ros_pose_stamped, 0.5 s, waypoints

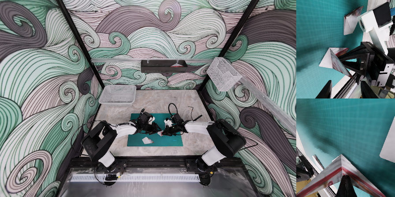R 216 -68 18, -4 67 -74, 2 -74 -67, 0. L 216 -22 75, -1 -78 -63, 1 -63 78, 45. Camera -58 59 800, 65 0 -76, 0 -100 0
right_pose: {position: {x: 0.2156, y: -0.0680, z: 0.0183}, orientation: {x: -0.934, y: -0.015, z: 0.015, w: 0.357}}
right_gripper: {position: 0.0000}
left_pose: {position: {x: 0.2163, y: -0.0216, z: 0.0752}, orientation: {x: 0.902, y: 0.002, z: -0.007, w: 0.432}}
left_gripper: {position: 0.0449}

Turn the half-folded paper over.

right_pose: {position: {x: 0.2184, y: -0.0727, z: 0.0133}, orientation: {x: -0.940, y: -0.007, z: 0.011, w: 0.341}}
left_pose: {position: {x: 0.2172, y: 0.0021, z: 0.0339}, orientation: {x: 0.882, y: 0.023, z: 0.000, w: 0.472}}
left_gripper: {position: 0.0335}
